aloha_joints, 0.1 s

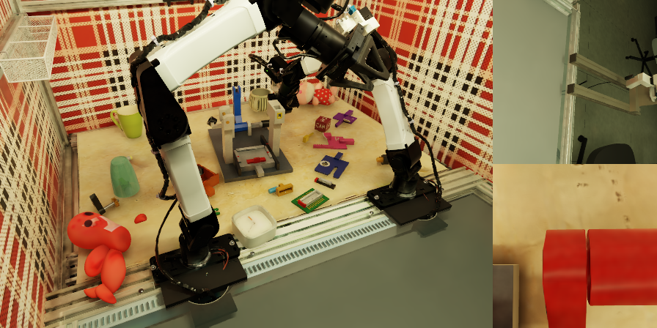R joints 22 120 90 -32 14 26, 484 -153 69, 50 -6 -86, -14 -99 -1, 9. L joints -88 81 105 -61 30 -35, -65 -46 414, -48 -71 -52, -70 -4 71, 39. Camera -517 394 640, 75 -32 -58, -39 -92 0
[-1.533, 1.409, 1.838, -1.072, 0.531, -0.613, 0.42, 0.387, 2.094, 1.572, -0.564, 0.240, 0.455, 0.10]

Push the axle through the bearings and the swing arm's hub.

[-1.533, 1.409, 1.838, -1.072, 0.531, -0.613, 0.43, 0.382, 2.116, 1.622, -0.627, 0.233, 0.465, 0.00]
